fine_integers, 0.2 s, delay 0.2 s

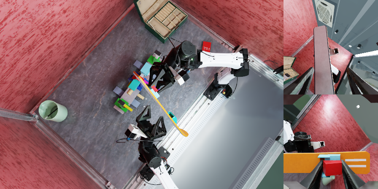R 236 71 501, -13 97 18, 68 -5 73, 42. L 175 142 451, 34 -71 61, -81 11 58, 77. Camera 149 255 1323, 13 -16 -98, -77 -64 0
23650,7091,50088,-4999,-15993,-18330,4180,17488,14196,45124,9529,-1469,11155,7681

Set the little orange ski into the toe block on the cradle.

24248,7665,49302,-5333,-15939,-18286,0,17541,13615,42735,9587,-862,9998,7796
